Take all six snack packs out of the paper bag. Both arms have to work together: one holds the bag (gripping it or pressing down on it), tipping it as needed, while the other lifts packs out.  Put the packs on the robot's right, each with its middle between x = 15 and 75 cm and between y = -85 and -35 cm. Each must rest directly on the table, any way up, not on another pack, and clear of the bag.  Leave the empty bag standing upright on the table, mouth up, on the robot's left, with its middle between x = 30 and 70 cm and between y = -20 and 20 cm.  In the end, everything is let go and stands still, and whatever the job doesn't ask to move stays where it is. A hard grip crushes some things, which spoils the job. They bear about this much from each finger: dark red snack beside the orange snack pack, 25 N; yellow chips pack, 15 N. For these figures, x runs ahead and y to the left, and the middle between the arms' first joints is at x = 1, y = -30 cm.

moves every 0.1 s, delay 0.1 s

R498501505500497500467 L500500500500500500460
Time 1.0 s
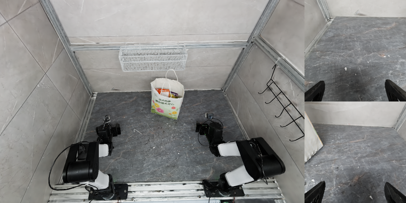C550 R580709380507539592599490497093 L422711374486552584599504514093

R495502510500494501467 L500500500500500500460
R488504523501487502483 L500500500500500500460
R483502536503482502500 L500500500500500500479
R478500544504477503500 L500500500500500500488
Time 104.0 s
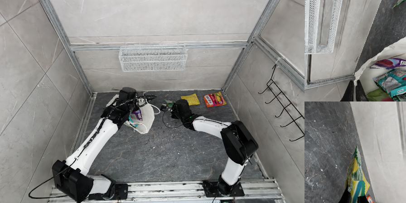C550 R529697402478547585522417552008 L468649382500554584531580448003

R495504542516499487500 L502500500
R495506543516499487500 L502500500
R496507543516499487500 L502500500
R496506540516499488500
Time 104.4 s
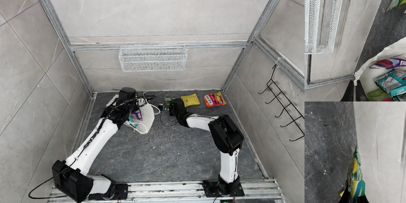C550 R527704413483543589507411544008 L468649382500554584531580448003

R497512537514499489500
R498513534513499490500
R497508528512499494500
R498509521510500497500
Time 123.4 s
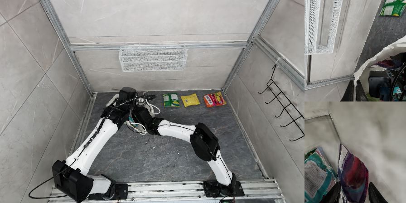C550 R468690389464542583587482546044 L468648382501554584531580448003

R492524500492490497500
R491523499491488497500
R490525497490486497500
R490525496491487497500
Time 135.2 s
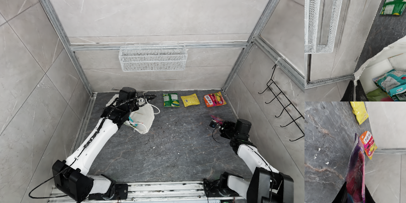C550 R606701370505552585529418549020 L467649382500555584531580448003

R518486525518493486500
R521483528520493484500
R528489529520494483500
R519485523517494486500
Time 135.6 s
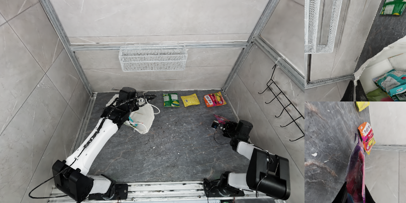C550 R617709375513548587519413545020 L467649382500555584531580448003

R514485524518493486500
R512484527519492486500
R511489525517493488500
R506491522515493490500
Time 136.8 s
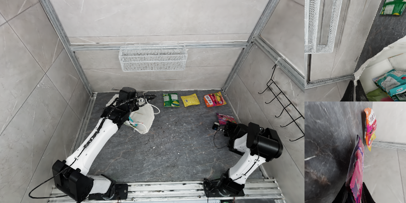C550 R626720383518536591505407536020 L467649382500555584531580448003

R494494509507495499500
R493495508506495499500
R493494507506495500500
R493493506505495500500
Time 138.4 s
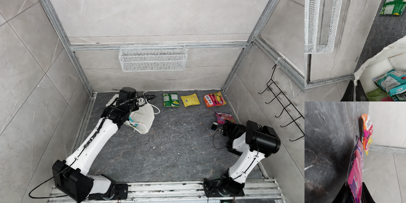C550 R624720385514531594503405531020 L467649382500555584531580448003

R502497501
R502498500
R502498500
R502498500
R502499500
R502499500
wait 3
R501500500500500500538
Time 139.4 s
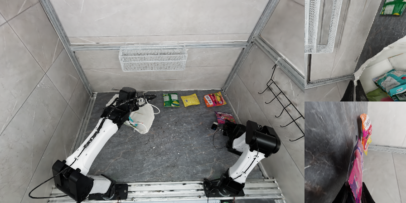C550 R624720386514531594503405531020 L468648382500554584531580448003

R501501500500500500538
R500505499500500500521
R500509498
R499513496497500501500
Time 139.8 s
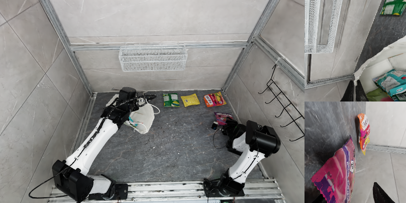C550 R625718386514528595502404528057 L468648382500554584531580448003

R499518493494500502500
R497518484488500503500
R495519476482500504500
R492518466476500505500
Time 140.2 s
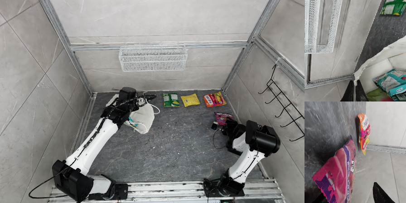C550 R624719386514530594502405530057 L468648382500554584531580448003

R492517459471500505500
R487524454467500508500
R482531450464499510500
R469524452468497514500
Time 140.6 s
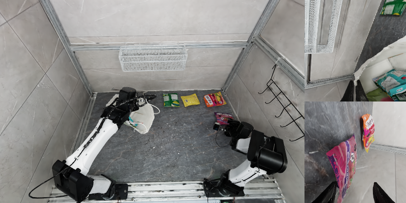C550 R623714377514547587504412547057 L468648382500554584531580448003

R457513455473496517500
R444502457479495521500
R434496460482494524500
R430492462483494527500
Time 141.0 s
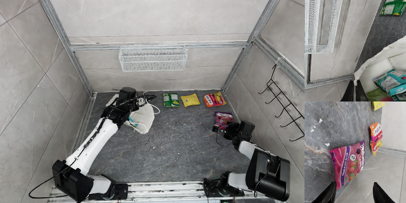C550 R613709369507557582509418557057 L468648382500554584531580448003

R430490463484495528500
R430488463484495528500
R431488462484496528500
R433487462484496527500
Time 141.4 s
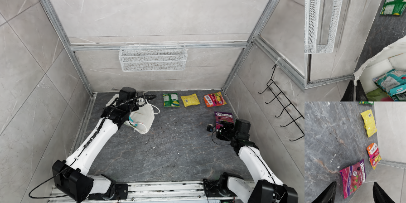C550 R593697362488559580520423560057 L468648382500554584531580448003

R435486463484496527500
R443489468485497524500
R451493473485498521500
R457496477486499519500
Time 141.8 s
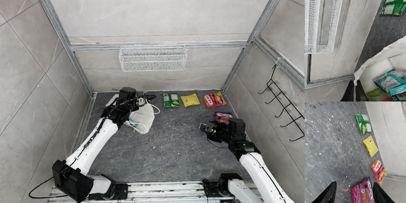C550 R571686354467557575533432566057 L468648382500554584531580448003

R472501482487501513500
R473499485489501512500
R471496487490501512500
R463492487491499513500
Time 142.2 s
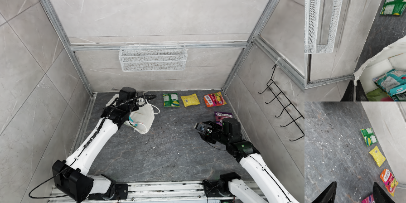C550 R561682351458556571539440570057 L468648382500554584531580448003

R473495490493501510500
R474493493493502510500
R471492495494501511500
R464487494494500513500
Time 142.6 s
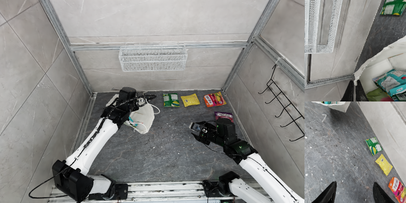C550 R549678347449553568544449574057 L468648382500554584531580448003

R473491497495501510500
R473490498495501510500
R470489498495501510500
R462486496496499512500
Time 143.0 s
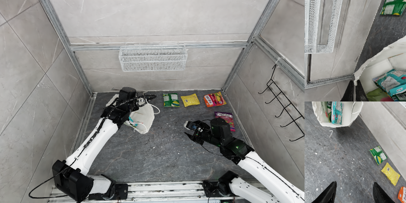C550 R539673346442549565548455576057 L468648382500554584531580448003

R471490497496500509500
R472490500497501510500
R468490501497501510500
R460488500497500511500
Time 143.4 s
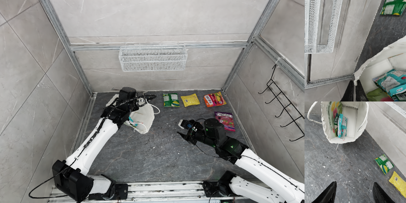C550 R529669344435543563550462578057 L468648382500554584531580448003

R457492506497500509500
R458497512498502508500
R460501516498502506500
R464506516499502504500
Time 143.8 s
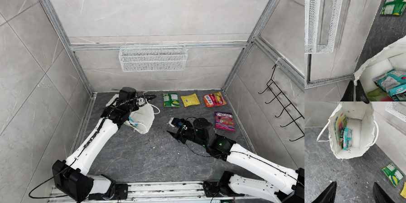C550 R513667345430538560551469580057 L468648382500554584531580448003

R469505516500502502500
R474505515
R478505512
R482506510
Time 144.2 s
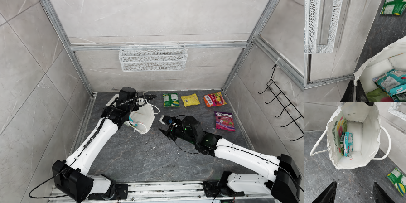C550 R505668349429537561553470579057 L468648382500554584531580448003

R486507507
R488508506
R490508505
R489509504
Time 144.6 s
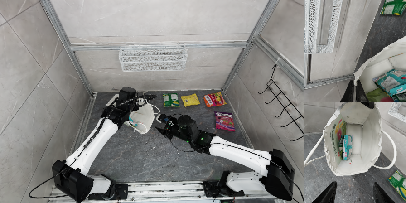C550 R501668351429535561554470579057 L468648382500554584531580448003

R489509504
R489510504
R491510503
R494510502
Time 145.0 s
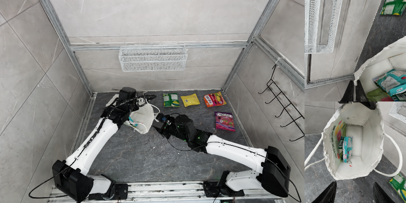C550 R498669352429535562554470579057 L468648382500554584531580448003

R496509500
R497509500498500498500
R497510500498500497500
R497510500498500497500
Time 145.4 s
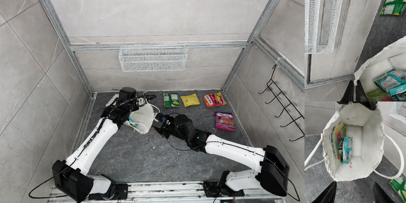C550 R498669353429534562554470579057 L468648382500554584531580448003

R498509500498500497500
R500507499
R501505499
R501504499
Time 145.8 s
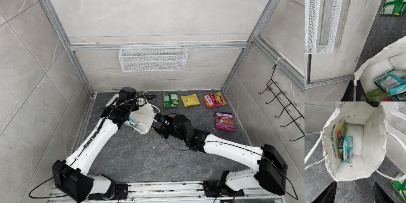C550 R497670353430536561554470579057 L468648382500554584531580448003

R501503499
hold
hold
hold
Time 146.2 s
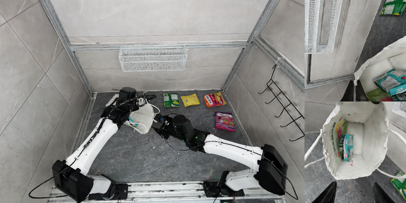C550 R497671353430537561553470579057 L468648382500554584531580448003

hold
hold
R495503503499499500486
R490506506498498500486
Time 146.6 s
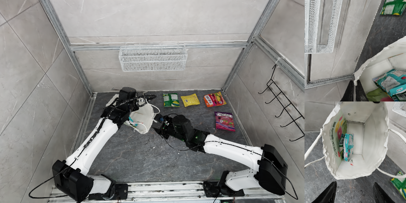C550 R497671353430538561553470579054 L468648382500554584531580448003

R479513512496496500492
R472519516494494500500
R476516513495494501500
R474514513495493502500
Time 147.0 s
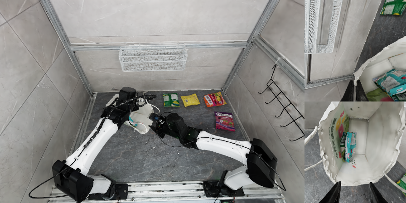C550 R490677356430542557550472582044 L468648382500554584531580448003

R473512515495493502500
R473510517496494503500
R472515517495493502500
R472519516494492501500
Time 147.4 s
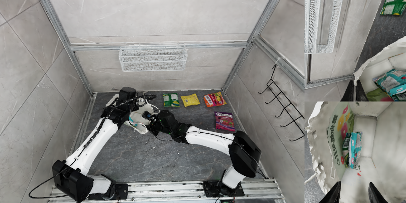C550 R482682360427546551546476586044 L468648382500554584531580448003

R473516516494493501500
R473519515493492499500
R473522514492491498500
R478521512493492498500
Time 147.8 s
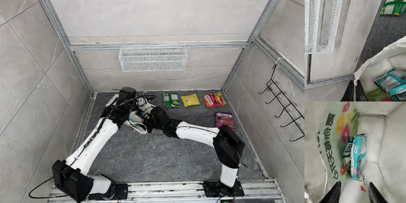C550 R471687365424548545541481589044 L468648382500554584531580448003

R479525512492491497500
R478528510491490495500
R477525512492491496500
R482525509493492496500
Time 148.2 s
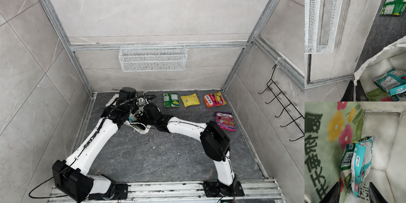C550 R462692370422551537534486593044 L468648382500554584531580448003

R490525506495494496500
R492523507496496497500
R494520509498497498500
R495519510499499498500
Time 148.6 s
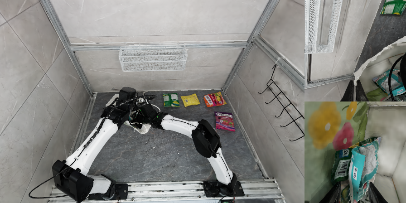C550 R456696373422554532531488594044 L467648382499554584531580449003

R500518511501503497500
R503514511504507497500
R506508514507512497500
R508504517510515498500
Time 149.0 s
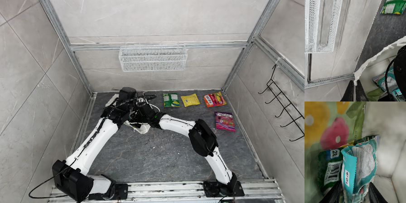C550 R455698376424554536534486593044 L467648382499554584531580449003

R508505513509514498500
R507505512508513499500
R505501513508512500500
R505500513507511500500
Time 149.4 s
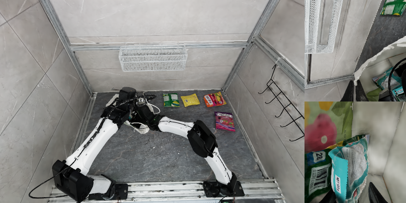C550 R456700379430552549544478587044 L468648382500554584532580449003

R504503512505509500500
R502504512504507500500 L499502499
R502505510503505501500 L499502499
R501505509503503501500 L500502499
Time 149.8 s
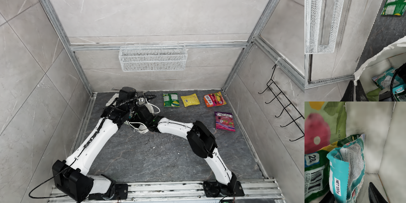C550 R456699381434551555550474583044 L468648382500554584531580449003

R501503507502502501500 L500502499
R501503507 L500502499
R501503507 L500502499
R501503506 L500502499
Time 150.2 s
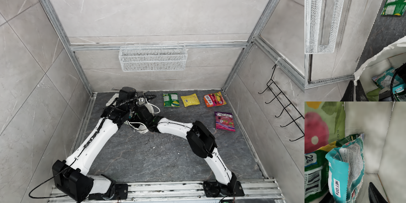C550 R456700381434551556550474583044 L468648382500554584531580449003

R501503506 L500502499
R501503505 L500502499
R502503503 L500502499
R502503502 L500502499
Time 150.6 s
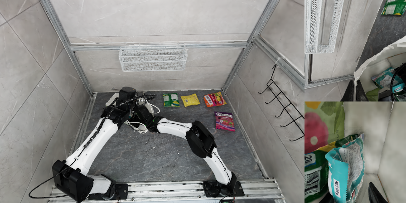C550 R455700382434549557551473582044 L467648382500554584531580449003

R502503501
R501503499
R501503499
R501502499
R501502499
R501502499
R501502499
R501502499
R501502499
R501502499
R501502499
R500502499500500499494
R500502499500500499494
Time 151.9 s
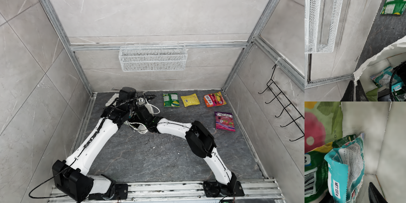C550 R456700383434549558551473581043 L467648382499554584531580449003

R501502499500500499488
R501501500500500500488
R501501500500500500488
R501500501500500500488
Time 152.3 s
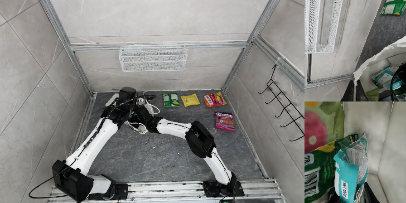C550 R455700382434549557551473582027 L467648382500554584531580449003

R501499501500500500488
R501499501500500500489
R501499501500500500490
R501499501500500500491 L501498501
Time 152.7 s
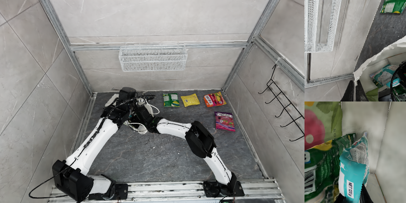C550 R455701382435549558551473581015 L466649382498555583531580448003

R500499500500499500492 L504497501
R499500498499499500493 L505496501502502498498
R498501497499498500494 L505496501502502497498
R497501496499498500495 L505496501502502497498
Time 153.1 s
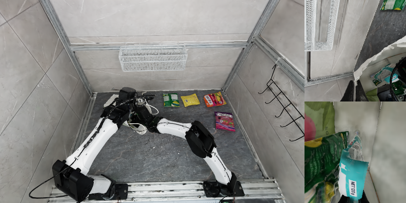C550 R456700384436549560553472580009 L466649382497556583531580448003

R497501496498498500495 L505496501502502497498
R497501495498498500495 L505496501502502497498
R497501495498498500504 L505496501502502498498
R498501496 L505496501502502498498
R498501497 L505496502502502498498
R499501497 L504496501502502498498
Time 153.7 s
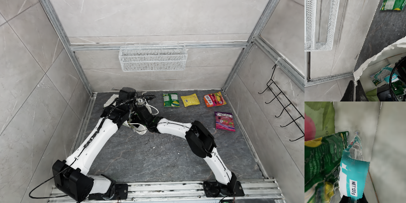C550 R456700384436549559553472580007 L466650382497556583531580448003

R499501498 L504496501502502498498
R499501498 L503496501
R499501498 L503496501
R499501498 L502496501
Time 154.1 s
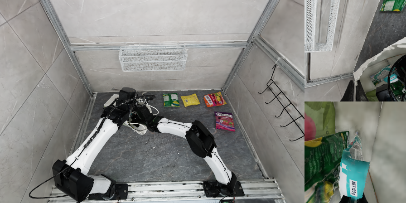C550 R457700384436549559552472581007 L466650382498555583530580448003

R499501498 L502496500
R499501498 L502496500
R499501498 L501496500
R499501498 L501496500
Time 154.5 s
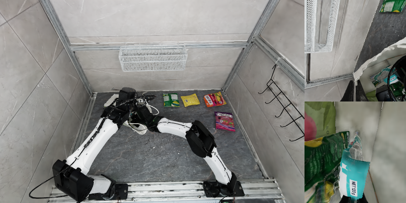C550 R457700384436549559552473581007 L467650382499555583530580448003

R499501498 L501496500
R499501498 L500496500
R499501498 L500496500
R499501498 L500496500
L500496500
L500496500
L500497500
R502499497 L500497500
R504497495501500501500 L500497500
R510493491502499502500 L500497500
R515488487503499503500 L500497500
R518482484504499504500 L498497500
